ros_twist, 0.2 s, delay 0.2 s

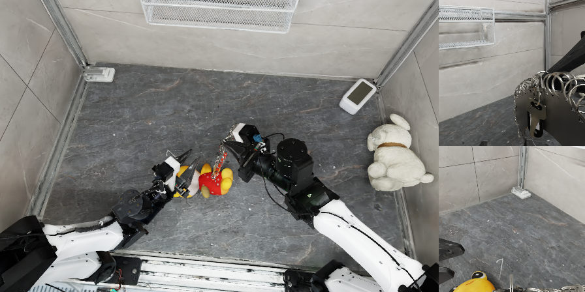R 291 -17 271, 53 82 -23, 84 -54 1, 1. L 262 72 242, 79 -58 18, -58 -81 -9, 27. Camera -47 -12 924, 46 2 -89, 8 -100 1

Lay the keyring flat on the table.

right_twist: {linear: {x: 0.054, y: -0.084, z: -0.059}, angular: {x: -0.04, y: 0.03, z: 0.09}}
right_gripper: {position: 0.000}
left_twist: {linear: {x: 0.000, y: 0.000, z: 0.000}, angular: {x: 0.00, y: 0.00, z: 0.00}}
left_gripper: {position: 0.028}
